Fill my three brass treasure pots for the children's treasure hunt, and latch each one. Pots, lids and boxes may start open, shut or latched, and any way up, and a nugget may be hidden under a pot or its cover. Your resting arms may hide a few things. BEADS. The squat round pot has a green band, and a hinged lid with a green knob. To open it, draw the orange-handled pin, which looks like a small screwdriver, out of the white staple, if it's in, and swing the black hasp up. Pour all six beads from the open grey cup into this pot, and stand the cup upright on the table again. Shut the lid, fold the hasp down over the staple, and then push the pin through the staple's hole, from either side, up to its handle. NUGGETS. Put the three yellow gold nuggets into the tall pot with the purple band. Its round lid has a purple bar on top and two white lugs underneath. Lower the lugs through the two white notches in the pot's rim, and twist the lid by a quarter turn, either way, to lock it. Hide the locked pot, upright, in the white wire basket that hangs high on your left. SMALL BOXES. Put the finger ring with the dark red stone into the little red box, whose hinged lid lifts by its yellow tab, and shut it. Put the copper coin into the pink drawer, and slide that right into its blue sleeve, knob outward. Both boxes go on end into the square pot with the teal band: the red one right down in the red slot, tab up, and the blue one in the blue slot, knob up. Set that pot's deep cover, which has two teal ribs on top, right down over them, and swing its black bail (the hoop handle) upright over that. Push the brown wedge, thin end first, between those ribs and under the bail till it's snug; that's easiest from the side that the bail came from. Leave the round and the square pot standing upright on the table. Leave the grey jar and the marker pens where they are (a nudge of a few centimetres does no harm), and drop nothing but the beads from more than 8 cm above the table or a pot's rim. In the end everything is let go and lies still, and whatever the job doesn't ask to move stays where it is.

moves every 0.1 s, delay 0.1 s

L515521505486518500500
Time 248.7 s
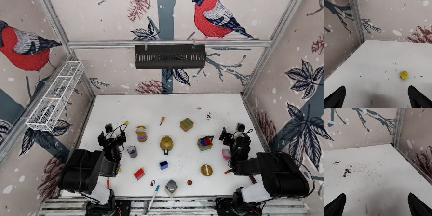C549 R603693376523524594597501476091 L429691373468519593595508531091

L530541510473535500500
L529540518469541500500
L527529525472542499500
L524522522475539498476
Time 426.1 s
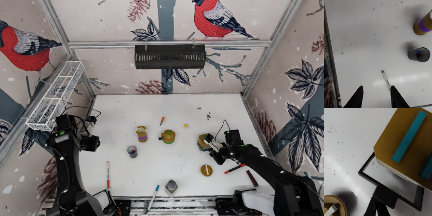C549 R569706346462587532569504572000 L420671342506591542599500485040

R498467522502503498500
R496472525501502497500
R496476527501502497500
R495480529501502497500
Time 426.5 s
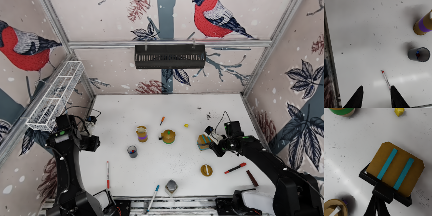C549 R567698353462586533569502572000 L420671342506591542599500485040

R495482531501502498500
R497486523501503498500
R499490514501503498500
R501492506501502498500
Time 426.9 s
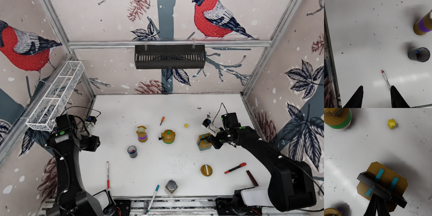C549 R565694360462587533569502572000 L420671342506591542599500485040

R501493505501502498500
R501492505502502498500
R501492505502502498500
R501493505502502498500
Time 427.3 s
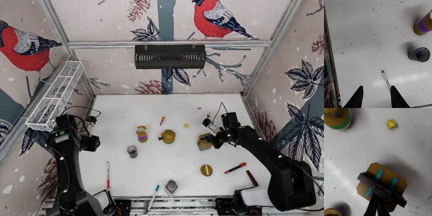C549 R565694360463587533569502572000 L420671342506591542599500485040

R501495504
R501496503
R500497503
R500497502
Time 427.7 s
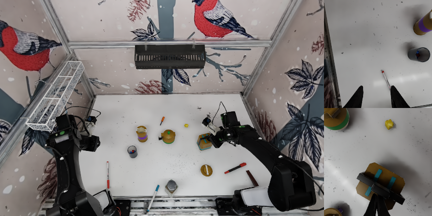C549 R566693361465587534570501571000 L420671342506591542599500485040

R500497502
R500497502
R499497502
R499497502
R500497502
R499497502
R499498502
R499499502
R500499501
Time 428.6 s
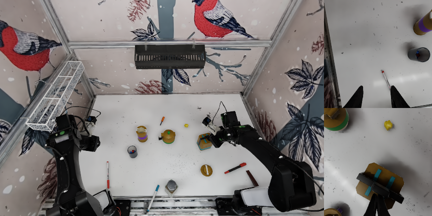C549 R566693361465587534571500571000 L420671342506591542599500485040

hold
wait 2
R509497481498500500500
R518494462497501499500
R533501444495504499500
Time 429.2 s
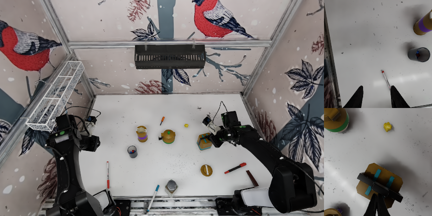C549 R566690361465586537571498571000 L420671342506591542599500485040

R545519429490506498500
R550533425486507498500
R547536426485506499500
R543532431487505500509
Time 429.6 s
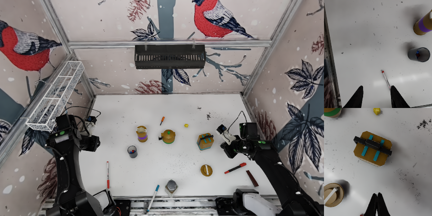C549 R582689346472586544579494561000 L420671342506591542599500485040

R539530435489505501509
R532528440490503502523
R525527444491501503517
R520525449491500504523
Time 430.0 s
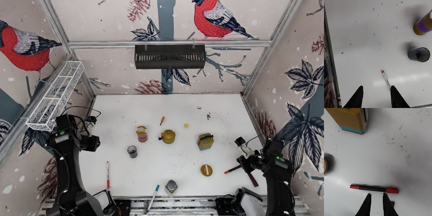C549 R601693331485588546588491546019 L420671342506591542599500485040

R517524452493499505515
R517524454493500506514
R518525455494500506507
R518524454495506510500
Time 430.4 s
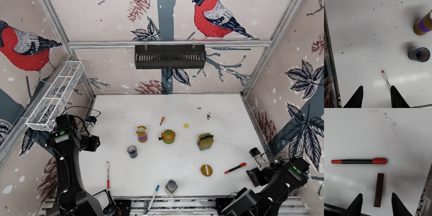C549 R616696318496590543593488535042 L420671342506591542599500485040

R518522454497511513500
R505516469499507513500
R494508487501499509500
R485503500502494506500
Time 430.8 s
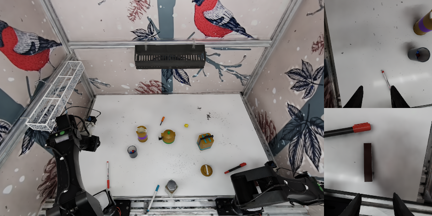C549 R627703304497592540598495520044 L420671342506591542599500485040

R483501501502496507500
R483502501502498508500
R482503501502499509500
R482503502502499509500
